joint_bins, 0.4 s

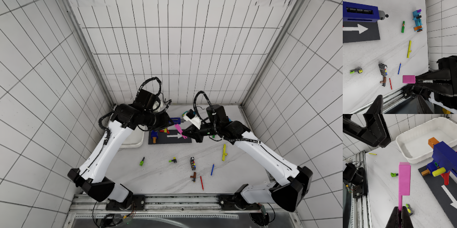R joints 34 79 77 -37 -37 -9, 253 -6 309, 16 84 -51, 91 -32 -25, 3. L joints -31 85 108 -73 22 -42, 265 72 362, 30 -62 -72, -8 -77 63, 35. Camera -120 61 893, 65 0 -76, 0 -100 0

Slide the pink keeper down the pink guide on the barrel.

128 128 128 128 128 128 0 127 129 130 127 128 127 96
